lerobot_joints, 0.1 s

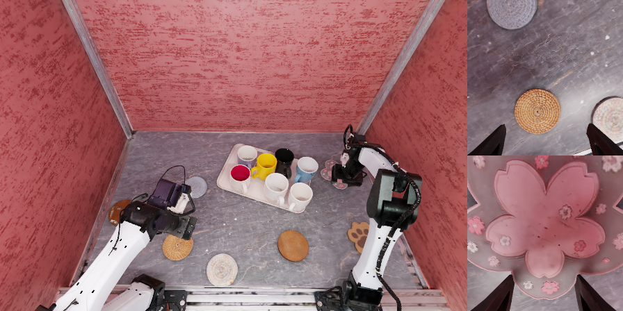R joints -12 123 96 -56 -1 1, 432 -392 38, 12 -3 -99, -22 -98 1, 65. L joints -19 57 50 -61 1 0, 204 229 140, 34 -13 -93, -35 -94 1, 85. Camera -119 62 883, 63 0 -77, 0 -100 1
{"right_j1.pos": -11.6, "right_j2.pos": 123.4, "right_j3.pos": 96.5, "right_j4.pos": -55.7, "right_j5.pos": -0.8, "right_j6.pos": 0.7, "right_grip.pos": 68, "left_j1.pos": -19.4, "left_j2.pos": 57.1, "left_j3.pos": 50.4, "left_j4.pos": -61.3, "left_j5.pos": 1.0, "left_j6.pos": 0.4, "left_grip.pos": 89}

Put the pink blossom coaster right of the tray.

{"right_j1.pos": -11.9, "right_j2.pos": 123.0, "right_j3.pos": 97.9, "right_j4.pos": -56.0, "right_j5.pos": -1.2, "right_j6.pos": -0.4, "right_grip.pos": 50, "left_j1.pos": -19.4, "left_j2.pos": 57.1, "left_j3.pos": 50.4, "left_j4.pos": -61.3, "left_j5.pos": 1.0, "left_j6.pos": 0.4, "left_grip.pos": 90}
